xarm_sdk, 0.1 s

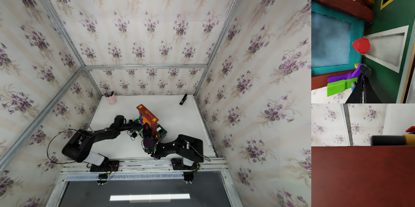R 242 -8 194, 99 14 1, 1 2 -100, 13. L 292 66 97, 34 -84 -42, -37 29 -88, 0. Camera -128 -71 883, 65 -1 -76, -2 -100 0
right.set_servo_cartesian([242.0, -7.9, 194.3, -89.5, 1.0, -82.2])
right.set_gripper_position(131)
left.set_servo_cartesian([291.6, 65.9, 96.6, -115.5, -12.3, -152.2])
left.set_gripper_position(0)

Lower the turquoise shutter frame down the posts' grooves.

right.set_servo_cartesian([240.0, -7.9, 176.1, -90.0, -0.2, -82.3])
right.set_gripper_position(128)
left.set_servo_cartesian([291.5, 65.9, 96.9, -115.4, -12.3, -152.3])
